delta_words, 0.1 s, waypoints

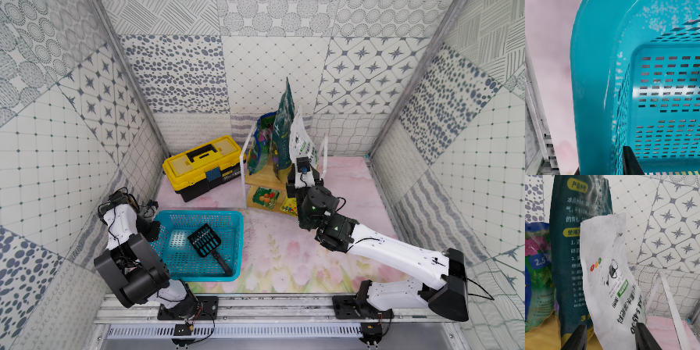R 126 487 433, -1 -2 100, 98 -20 1, 37. L -404 784 328, 0 100 7, 100 0 -1, 22. Camera 878, 1 77 63, 100 -2 0

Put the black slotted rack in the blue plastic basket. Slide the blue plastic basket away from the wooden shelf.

R tipaway 0 L left 10 up 4 away 17 tipaway 4 ccw 1 tipleft 2 close 2
